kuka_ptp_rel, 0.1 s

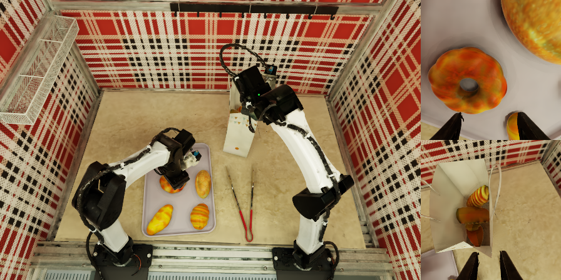R joints 35 110 135 -84 33 41, 395 -140 349, 67 -20 -72, -29 -96 0, 21. L joints -32 98 68 -60 0 17, 254 144 72, -1 1 -100, -76 -65 0, 59. Camera -125 15 970, 53 0 -85, 2 -100 1

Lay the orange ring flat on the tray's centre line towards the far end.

R: GRIP(22.5)
L: PTP_REL {A1 -0.06, A2 0.70, A3 -0.59, A4 1.08, A5 -0.01, A6 -0.03}
L: GRIP(58.4)
